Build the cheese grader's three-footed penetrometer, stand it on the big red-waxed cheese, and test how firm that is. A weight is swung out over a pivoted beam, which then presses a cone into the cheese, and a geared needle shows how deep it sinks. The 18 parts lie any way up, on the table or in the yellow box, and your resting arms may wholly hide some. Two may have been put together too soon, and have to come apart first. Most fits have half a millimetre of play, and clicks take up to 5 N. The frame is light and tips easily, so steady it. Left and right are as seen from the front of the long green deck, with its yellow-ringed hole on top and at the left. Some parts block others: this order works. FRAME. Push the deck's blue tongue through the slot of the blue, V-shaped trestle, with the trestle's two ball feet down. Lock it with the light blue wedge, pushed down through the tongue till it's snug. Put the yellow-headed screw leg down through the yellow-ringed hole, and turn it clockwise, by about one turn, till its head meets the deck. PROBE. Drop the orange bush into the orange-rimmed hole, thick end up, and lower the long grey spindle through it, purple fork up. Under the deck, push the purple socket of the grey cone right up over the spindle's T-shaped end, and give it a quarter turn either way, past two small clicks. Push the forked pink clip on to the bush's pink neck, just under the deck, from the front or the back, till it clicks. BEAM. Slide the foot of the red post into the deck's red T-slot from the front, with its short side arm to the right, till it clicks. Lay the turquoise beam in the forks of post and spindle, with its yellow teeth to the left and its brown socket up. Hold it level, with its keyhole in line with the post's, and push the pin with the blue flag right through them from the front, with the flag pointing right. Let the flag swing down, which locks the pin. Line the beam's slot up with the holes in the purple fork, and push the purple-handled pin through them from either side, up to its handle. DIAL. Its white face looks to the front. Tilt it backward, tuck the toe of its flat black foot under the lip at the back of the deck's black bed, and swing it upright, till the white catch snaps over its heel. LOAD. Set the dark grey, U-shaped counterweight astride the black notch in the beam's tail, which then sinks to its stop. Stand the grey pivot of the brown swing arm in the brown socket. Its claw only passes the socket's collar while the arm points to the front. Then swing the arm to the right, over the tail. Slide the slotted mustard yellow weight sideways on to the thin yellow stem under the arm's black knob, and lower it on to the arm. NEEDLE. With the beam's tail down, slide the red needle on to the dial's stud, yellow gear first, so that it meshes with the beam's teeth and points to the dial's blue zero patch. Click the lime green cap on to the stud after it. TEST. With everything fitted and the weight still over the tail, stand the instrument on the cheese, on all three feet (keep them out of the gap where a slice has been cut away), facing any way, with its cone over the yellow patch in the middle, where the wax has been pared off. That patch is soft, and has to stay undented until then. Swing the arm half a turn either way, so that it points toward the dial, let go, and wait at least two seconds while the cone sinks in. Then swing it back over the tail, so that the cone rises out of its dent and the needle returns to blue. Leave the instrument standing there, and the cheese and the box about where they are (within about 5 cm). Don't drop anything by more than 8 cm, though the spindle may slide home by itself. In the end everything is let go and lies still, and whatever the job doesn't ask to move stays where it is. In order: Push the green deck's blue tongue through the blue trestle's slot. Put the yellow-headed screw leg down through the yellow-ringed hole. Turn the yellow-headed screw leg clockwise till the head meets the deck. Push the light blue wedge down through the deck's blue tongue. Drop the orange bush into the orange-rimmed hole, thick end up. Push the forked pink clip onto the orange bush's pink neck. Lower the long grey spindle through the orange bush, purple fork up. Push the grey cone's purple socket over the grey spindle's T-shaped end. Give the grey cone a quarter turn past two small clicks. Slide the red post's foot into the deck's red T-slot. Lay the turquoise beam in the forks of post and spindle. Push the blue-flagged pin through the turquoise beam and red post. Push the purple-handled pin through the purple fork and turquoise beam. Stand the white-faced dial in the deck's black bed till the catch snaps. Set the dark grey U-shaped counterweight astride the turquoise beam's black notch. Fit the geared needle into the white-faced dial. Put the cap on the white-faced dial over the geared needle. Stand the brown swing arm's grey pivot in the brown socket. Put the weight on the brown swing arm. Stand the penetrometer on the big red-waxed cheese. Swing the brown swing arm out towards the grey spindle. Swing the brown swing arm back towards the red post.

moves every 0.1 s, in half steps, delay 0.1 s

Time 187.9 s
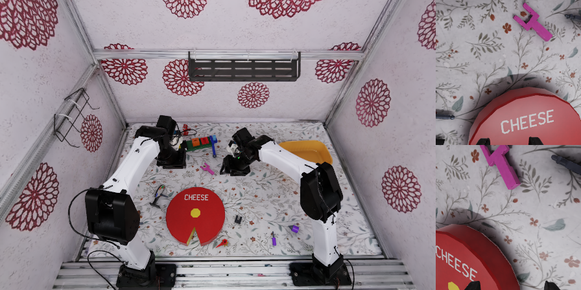C551 R509700372450586506585548521046 L465680368524595521597478487027

R447542570593448479500 L503508488499514498500
R451534569587456481500 L502506492499508498500
R455540561576462481500 L500506492499506498500
R463538555566470480500 L499506494
